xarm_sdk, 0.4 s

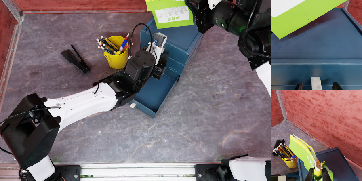R 413 -143 401, 77 55 -34, 61 -79 11, 9. L 389 -83 194, 80 -51 -33, -54 -84 0, 38. Camera -18 0 822, 39 1 -92, -1 -100 -1
right.set_servo_cartesian([413.4, -142.5, 400.6, 162.5, -69.2, 54.0])
right.set_gripper_position(85)
left.set_servo_cartesian([389.4, -83.1, 193.9, -180.0, -70.9, -32.7])
left.set_gripper_position(362)

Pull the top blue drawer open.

right.set_servo_cartesian([413.3, -142.5, 400.8, 162.5, -69.2, 54.0])
right.set_gripper_position(45)
left.set_servo_cartesian([394.4, -86.9, 192.4, -178.6, -70.7, -34.0])
left.set_gripper_position(262)
